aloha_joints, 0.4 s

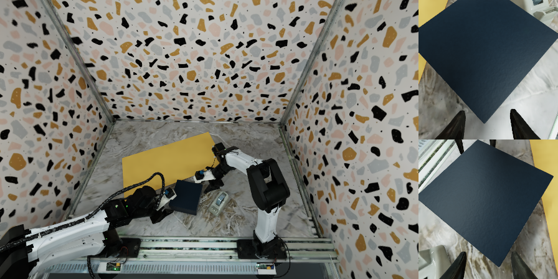R joints 25 108 70 -53 -45 -89, 246 -56 72, -31 63 -71, 91 42 -3, 50. L joints -51 53 21 -18 4 4, 152 98 65, 34 -56 -76, -84 -54 2, 50. Camera -125 -69 879, 63 -1 -77, 0 -100 2
[-0.884, 0.918, 0.359, -0.311, 0.074, 0.078, 0.54, 0.438, 1.878, 1.220, -0.920, -0.782, -1.550, 0.54]

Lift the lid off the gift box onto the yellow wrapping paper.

[-0.891, 1.033, 0.350, -0.125, 0.057, 0.071, 0.53, 0.495, 1.855, 1.152, -0.781, -0.785, -1.433, 0.54]
